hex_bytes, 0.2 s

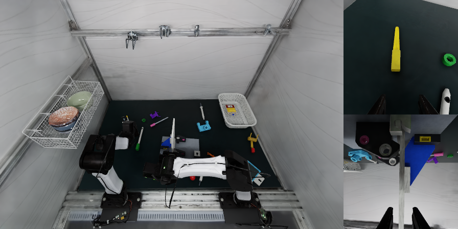R -9 699 338, 10 48 87, -99 1 11, 22. L -294 812 549, -24 60 76, 94 -6 34, 43. Camera 862, -1 76 65, 100 1 0

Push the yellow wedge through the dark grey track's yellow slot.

800800800800800800C257FB7DC85381E8208278B3
